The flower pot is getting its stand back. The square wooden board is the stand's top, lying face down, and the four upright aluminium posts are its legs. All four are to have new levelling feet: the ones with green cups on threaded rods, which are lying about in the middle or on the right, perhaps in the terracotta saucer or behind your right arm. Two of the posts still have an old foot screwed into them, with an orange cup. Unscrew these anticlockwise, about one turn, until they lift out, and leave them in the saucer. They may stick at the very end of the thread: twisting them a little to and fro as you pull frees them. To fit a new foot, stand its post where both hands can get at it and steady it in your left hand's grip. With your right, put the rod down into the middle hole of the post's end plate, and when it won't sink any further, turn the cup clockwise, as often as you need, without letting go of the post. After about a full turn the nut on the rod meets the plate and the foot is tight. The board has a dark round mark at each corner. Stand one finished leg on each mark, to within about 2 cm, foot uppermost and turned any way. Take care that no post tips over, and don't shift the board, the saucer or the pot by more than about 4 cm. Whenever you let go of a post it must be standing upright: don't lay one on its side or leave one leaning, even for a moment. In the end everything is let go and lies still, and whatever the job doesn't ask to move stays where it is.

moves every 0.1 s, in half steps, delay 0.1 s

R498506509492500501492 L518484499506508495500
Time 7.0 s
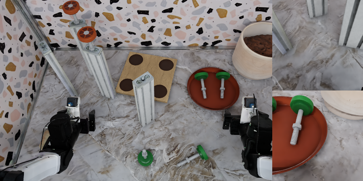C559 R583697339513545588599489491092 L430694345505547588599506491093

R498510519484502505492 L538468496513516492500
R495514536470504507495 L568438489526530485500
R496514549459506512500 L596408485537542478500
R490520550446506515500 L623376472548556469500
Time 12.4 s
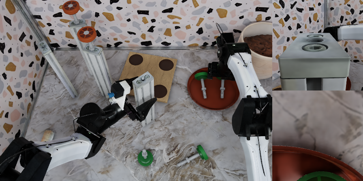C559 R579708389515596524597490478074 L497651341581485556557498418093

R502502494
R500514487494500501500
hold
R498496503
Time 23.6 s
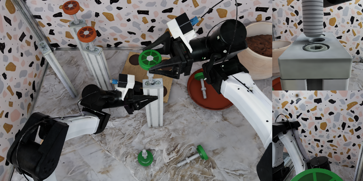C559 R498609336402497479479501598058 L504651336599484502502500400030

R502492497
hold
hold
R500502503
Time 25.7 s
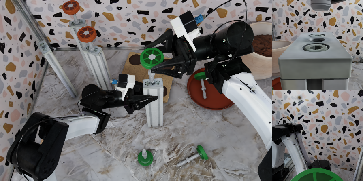C559 R500606334402496478478497598058 L504651336599484502502500400030

R501524508494500498490
R501524508494500498490
R501520508
R501514508 L500504500
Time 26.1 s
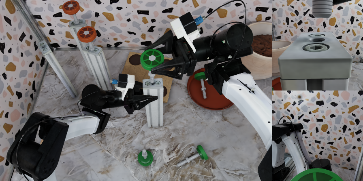C559 R500607334402496478478498598058 L504651336599484502502500400030

R500512507
R497510508
R498510506 L500504500
R499506504
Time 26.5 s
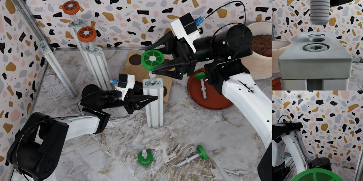C559 R500609335402496478478499598058 L504651336599484502502500400030

L500504500
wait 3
R499500502
R500500503
hold
R500498503
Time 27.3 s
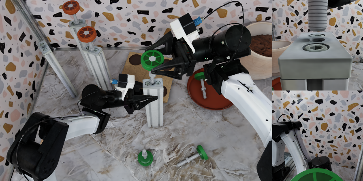C559 R500609335402496478478500598058 L504651336599484502502500400030

R502500501 L500504500
R500502500 L500504500
R500508500
R500514500 L500504500
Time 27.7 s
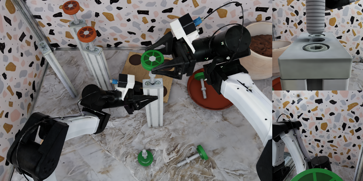C559 R500610336402496478478499598058 L504651336599484502502500400030

R500522500 L500504500
R500528500 L500504500
R500530500 L500504500
R500530500 L500504500
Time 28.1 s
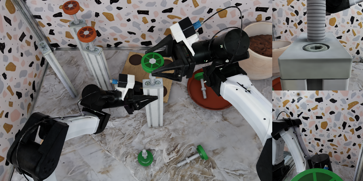C559 R500613335402496478478500598058 L504651336599484502502500400030

R499532502 L500504500
R499530502
R500526500 L500504500
R498524499 L500504500
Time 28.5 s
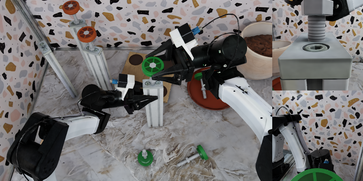C559 R500617335402496478478499598058 L504651336599484502502500400030

R499520502 L500504500
R499516502
R499514502 L500504500
R499514502
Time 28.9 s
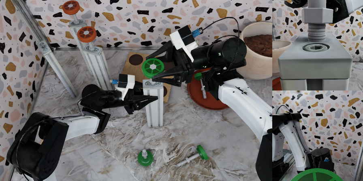C559 R500617335402496478478499598058 L504651336599484502502500400030

R498514503
R498514503
R498514503 L499504502
R498514503 L499504502
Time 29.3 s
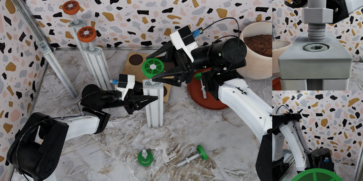C559 R500617335402496479479499598058 L504651336599484501502500400030

R498514503 L499504502
R499512502 L500504500
R499512502 L500504500
R497512500 L500504500
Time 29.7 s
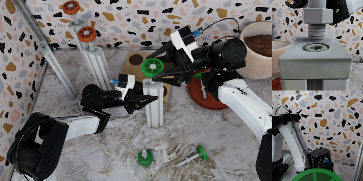C559 R500617335402495479479499598058 L504651336599484502502500400030

R498512499 L500504500
R498514503500504497490
R498514506497512498490 L500504500
R496520512498534496490 L500504497
R493526520498554493490 L500504497
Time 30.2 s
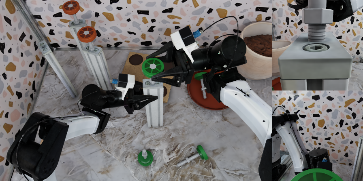C559 R500617336401495485485499599058 L504651336599484502502500400030

R504528535496592492490 L500504497
R518528553497622490490 L500504497
R526524552495636494490 L500504497
R536520552492638494490 L498504499
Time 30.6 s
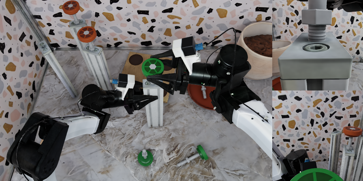C559 R500618336405494531532499595058 L504651336599484502502500400030

R543518550491636496490 L500504500
R551518546490634497490
R561510535490632500490 L501504498
R568508526490632503490 L501504498
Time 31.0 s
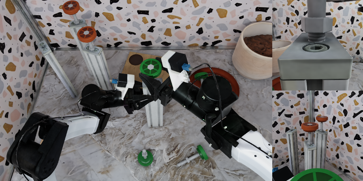C559 R499619338437495578578498563058 L504651337599484502502499400030

R572508517492636504490 L502504497
R574506511491638506490 L501504498
R573506502492638504490 L501504498
R570506490492636504490 L501504498
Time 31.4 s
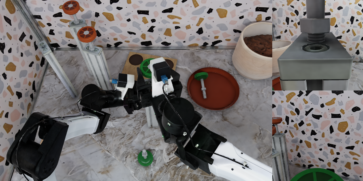C559 R500619339489495599599500511058 L504651337599484502502500400030

R557504487495612504490 L501504498
R544504485495590504490 L501504498
R534502491495560504490 L501504498
R526500492495542504490 L501504498
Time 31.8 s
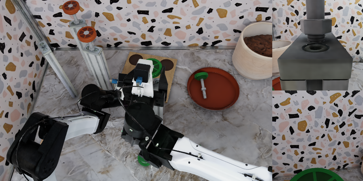C559 R501619339531494595595500469058 L504651337599484502502500400030

R521500496495526504490 L501504498
R517502498496518502490 L501504498
R517502498496514502490 L501504498
R517502498496512502490 L501504498
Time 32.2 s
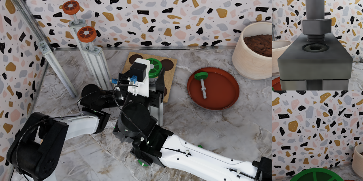C559 R501619339535494593593500464058 L504651337599484502502500400030

R517502498496512502490 L501504498
R517502498496512502490 L501504498
R517502498496512502490 L501504498
R517502498496512502490 L501504498
R517502498496512502490 L501504498
R515502496496510502490 L501504498
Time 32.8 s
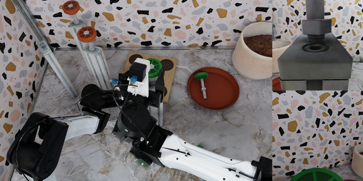C559 R501619339536495593593500464058 L504651337599484502502500400030

R515502496496510502490 L501504498
R515502496498508503490 L501504498
R512502497499508502490 L501504498
R512502497499506502490
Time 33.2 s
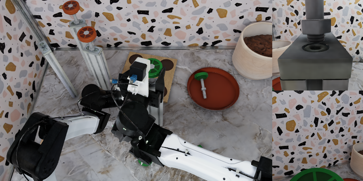C559 R501619339538496592593500462058 L504651336599484502502500400030

R511502498
R508502499
R508502499
R508500499 L497504500
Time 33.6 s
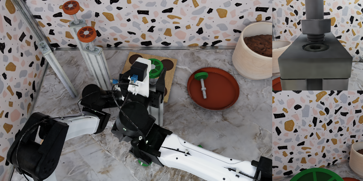C559 R502619339539496592592501461058 L505651336599485501502500400030

R508500499 L497504500
R507500500
R507500500 L497504500
R507500500 L497504500
R506500499 L497504500
R506500499
R507500500
R507500500 L497504500
R506500499500502500531 L497504500
R507500500500502500531
R506500499500502500527 L497504500
R484488505506488502500
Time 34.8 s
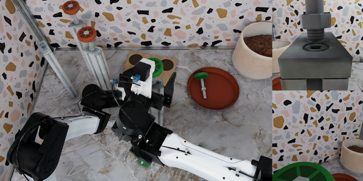C559 R506621338546499589589498454086 L505651336599484502502500400030

R481486506506484502500 L498504499
R481486506506484502500 L498504499
R481488506506486502500
R478488506506476499500 L498504499
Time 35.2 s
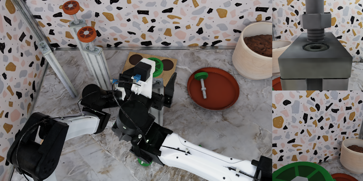C559 R505621338546499589589499454086 L505651336599484502502500400030

R476488509506466499500 L498504499
R468494509502442501500 L498504499
R463498510498422503500
R453496502495394506500
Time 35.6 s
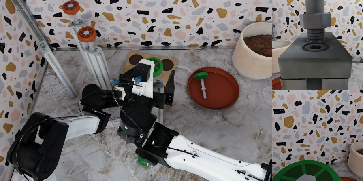C559 R504622339528498596596495471086 L505651336599484502502500400030

R443488493496376509500
R440480480496370512500
R437474471497370510500
R436474462498372509500
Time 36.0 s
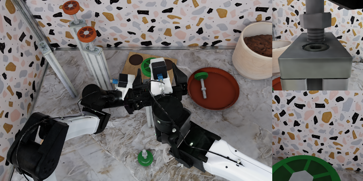C559 R504623341477504597597495523086 L505651336599484502502500400030

R438478453500374507500
R443478445500376507500 L498504499
R448474436501376506500 L498504499
R456468432502374507500
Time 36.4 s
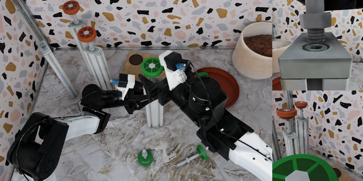C559 R502625341433508574574499567086 L505651336599484502502500400030

R461460431505374506500
R467460433507372508500
R477466430508370506500
R485470434508376506500 L498504499
